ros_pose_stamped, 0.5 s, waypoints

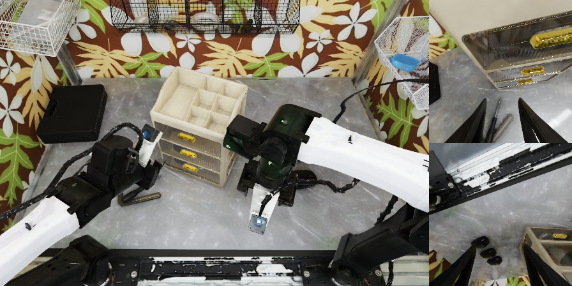R 132 -98 176, 1 0 -100, 33 94 0, 73. L 253 174 156, 75 -34 -56, -50 -85 -15, 52. Camera -149 17 761, 60 0 -80, 0 -100 0
right_pose: {position: {x: 0.1318, y: -0.0984, z: 0.1761}, orientation: {x: 0.167, y: 0.986, z: -0.001, w: 0.005}}
right_gripper: {position: 0.0731}
left_pose: {position: {x: 0.2526, y: 0.1735, z: 0.1564}, orientation: {x: 0.844, y: -0.265, z: 0.464, w: 0.054}}
left_gripper: {position: 0.0519}

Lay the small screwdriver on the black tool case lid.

right_pose: {position: {x: 0.1317, y: -0.0984, z: 0.1762}, orientation: {x: 0.167, y: 0.986, z: -0.001, w: 0.004}}
right_gripper: {position: 0.0732}
left_pose: {position: {x: 0.2110, y: 0.2458, z: 0.0954}, orientation: {x: 0.860, y: -0.383, z: 0.319, w: 0.109}}
left_gripper: {position: 0.0462}
